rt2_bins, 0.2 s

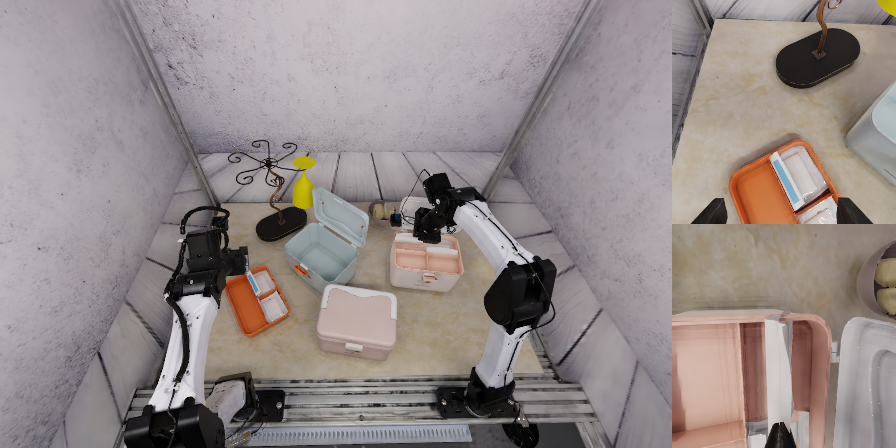R 433 -194 195, 30 17 -94, 95 -13 28, 1. L 329 349 245, 75 5 -65, 7 -100 0, 60. Camera -121 75 900, 65 -2 -76, -2 -100 1

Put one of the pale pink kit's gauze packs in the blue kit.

0 128 128 128 128 128 128 255 128 128 128 128 128 128 88
